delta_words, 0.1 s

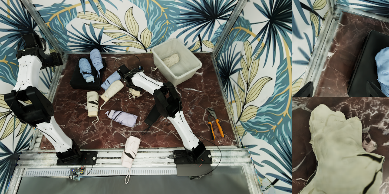R -40 864 544, 17 89 42, 94 -2 -35, 53. L -513 682 581, -19 82 54, 95 1 32, 73. Camera 881, 1 88 47, 100 -1 0

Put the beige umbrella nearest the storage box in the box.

R right 4 up 55 near 2 tipaway 1 cw 1 tipleft 1 close 41 L tipaway 0 open 1
